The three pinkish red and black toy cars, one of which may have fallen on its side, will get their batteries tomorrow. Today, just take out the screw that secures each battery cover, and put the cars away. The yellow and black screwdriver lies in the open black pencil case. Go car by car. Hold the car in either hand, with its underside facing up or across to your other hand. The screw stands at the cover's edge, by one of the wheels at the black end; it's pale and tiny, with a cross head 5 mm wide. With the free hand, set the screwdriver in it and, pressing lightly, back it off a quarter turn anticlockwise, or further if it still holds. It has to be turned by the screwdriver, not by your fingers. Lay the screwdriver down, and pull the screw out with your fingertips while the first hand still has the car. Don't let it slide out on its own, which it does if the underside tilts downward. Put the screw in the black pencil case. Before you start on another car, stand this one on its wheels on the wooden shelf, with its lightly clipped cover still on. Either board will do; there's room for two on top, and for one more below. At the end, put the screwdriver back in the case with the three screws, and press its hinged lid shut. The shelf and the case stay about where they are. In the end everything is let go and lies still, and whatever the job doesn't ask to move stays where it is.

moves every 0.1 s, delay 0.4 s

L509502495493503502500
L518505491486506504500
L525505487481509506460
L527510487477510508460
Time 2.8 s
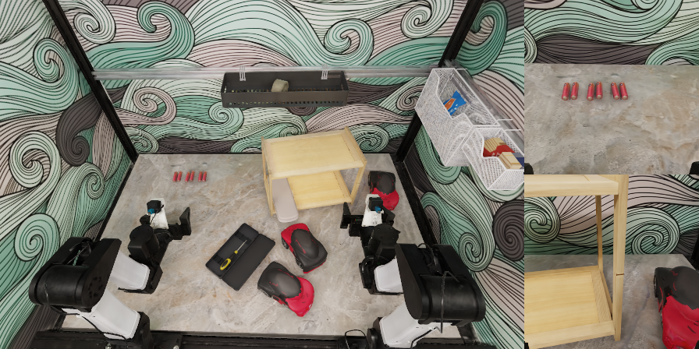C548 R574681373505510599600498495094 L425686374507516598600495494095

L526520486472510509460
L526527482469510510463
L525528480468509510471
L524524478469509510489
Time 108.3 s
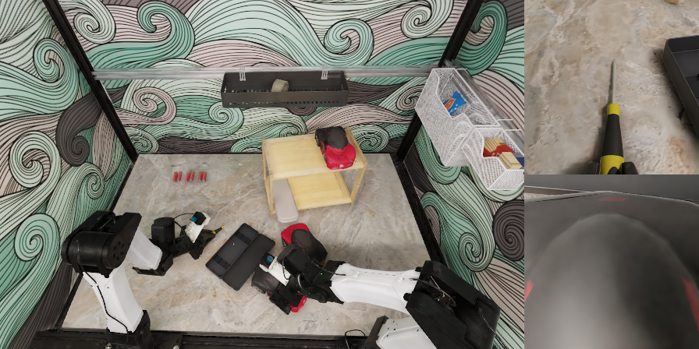C548 R509710322458587526553500585091 L453714366563550560569499428015

R503505499500501499514
R503505498500501499505
R504506498
R507508496498501497500
R509510495497501496500
R509510494497501496500
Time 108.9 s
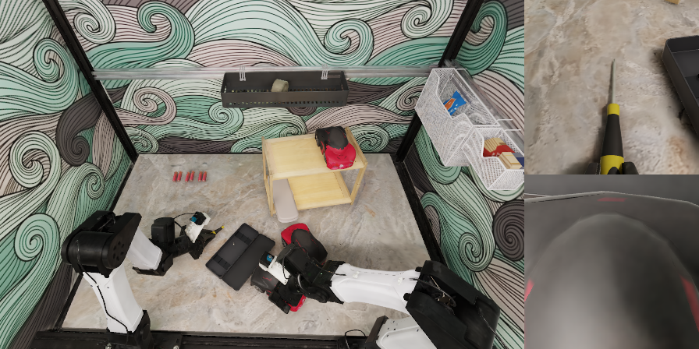C548 R508710322456586527553500585092 L453714366563550560569499428015

R506509496497501496500
R502507498497500496500
R500504500498500497500
R496502501498500498500
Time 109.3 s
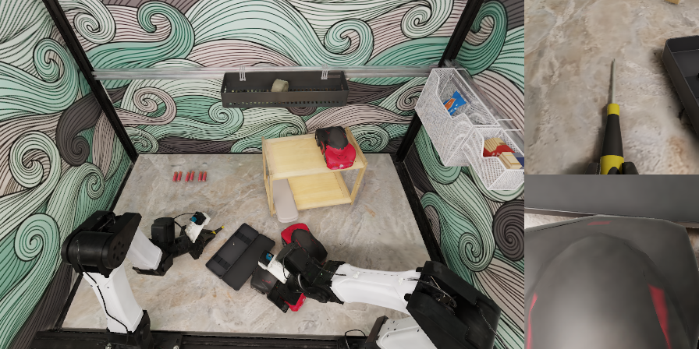C548 R507709323455585528553500585094 L453714366563550560569499428015

R493499504
R492498505
R493498503
R496499502
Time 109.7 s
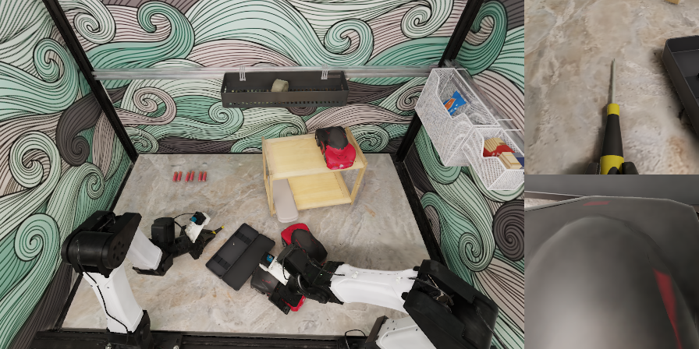C548 R509711322457586527553500585094 L453714366563550560569499428015

R496499501
R496499501
R496499501
R497499501
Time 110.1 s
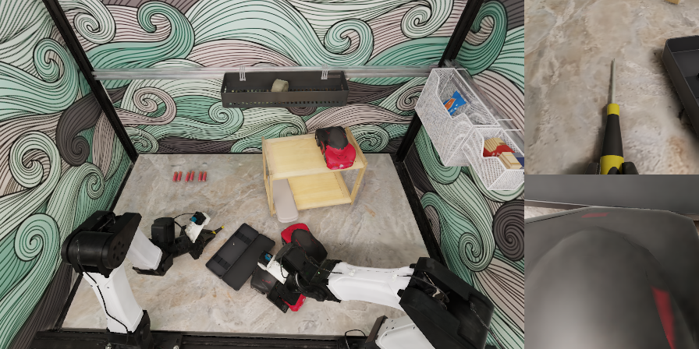C548 R507711323457586527553500585094 L453714366563550560569499428015

hold
hold
hold
hold
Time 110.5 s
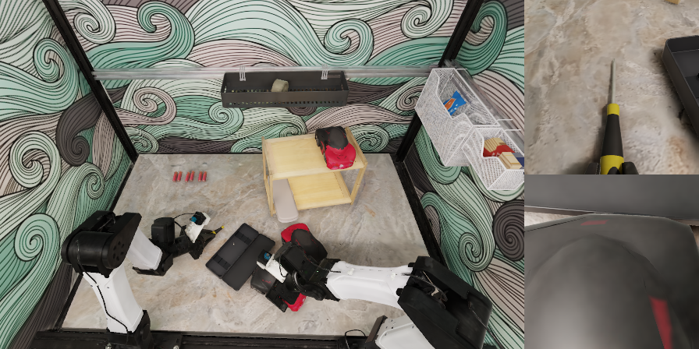C548 R507710324457586527553500585094 L453714366563550560569499428015

R497501500500498499500
R495501500500497499500
R494501500500496499500
R495501500500496499500
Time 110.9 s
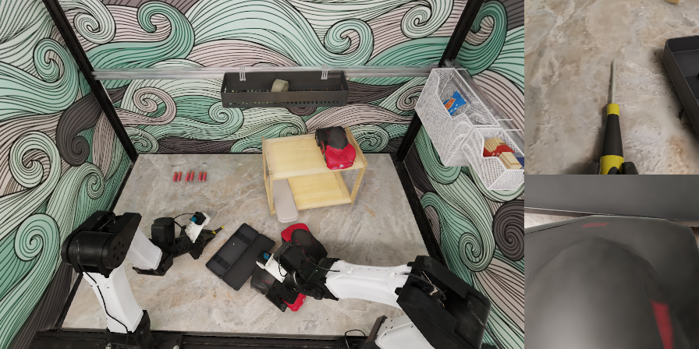C548 R507710324458587527553500585094 L453714366563550560569499428015

R497501500500496499500
R498500500500496499500
R499500499500497500500
hold
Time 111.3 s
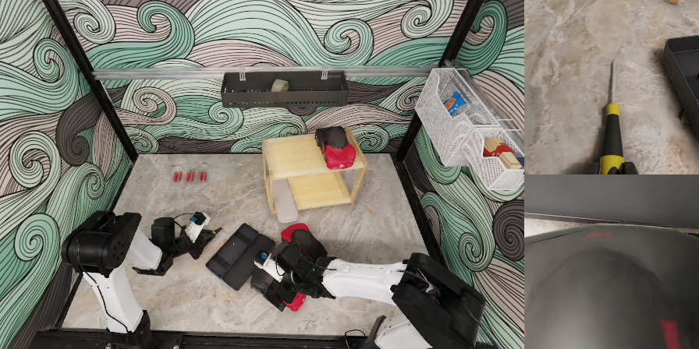C548 R505711324458587526553500585094 L453714366563550560569499428015

hold
hold
hold
hold
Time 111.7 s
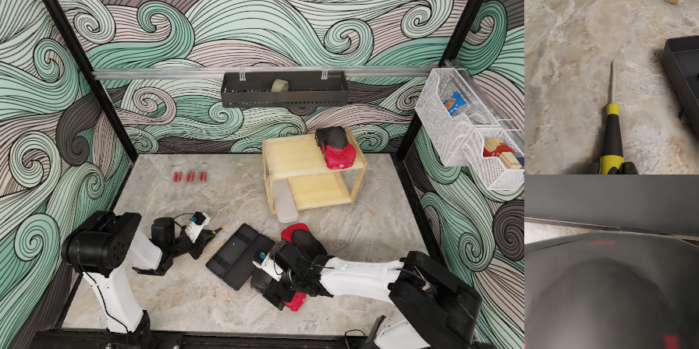C548 R505711324459587526552499586094 L453714366563550560569499428015

hold
hold
hold
R501501500500500500474
